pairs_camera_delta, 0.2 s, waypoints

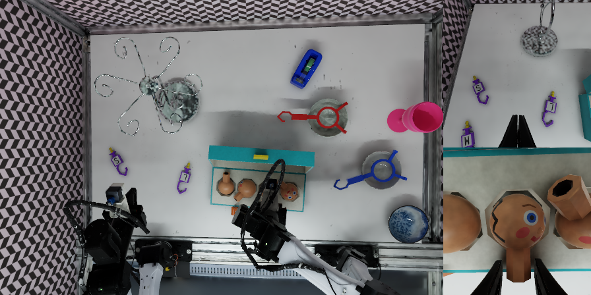R 144 184 1008, 11 -22 97, 99 7 -9, 33. L -245 125 882, 6 -73 68, 100 -1 -9, 0. Camera 1071, -10 2 -99

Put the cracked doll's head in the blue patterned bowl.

R: position x=+1 y=-4 z=+3 rotation rx=+1.4 ry=+0.6 rz=-0.1 grip=-1 | L: grip=+1
